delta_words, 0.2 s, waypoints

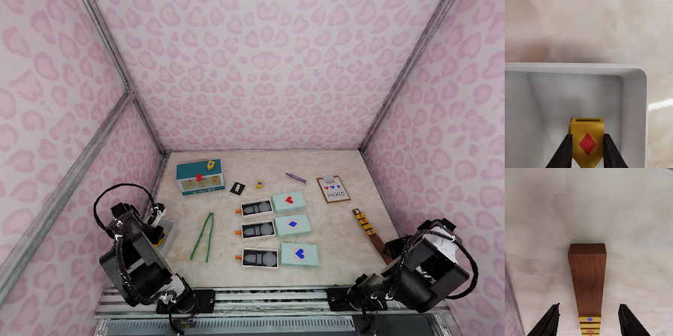R 536 834 271, -5 98 20, -96 0 -27, 52. L -389 842 337, 7 96 28, 97 0 -24, 27. Camera 893, 0 77 64, 100 0 0

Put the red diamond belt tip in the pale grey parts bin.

R right 0 tipaway 0 close 1 L right 1 down 4 tipaway 1 close 27
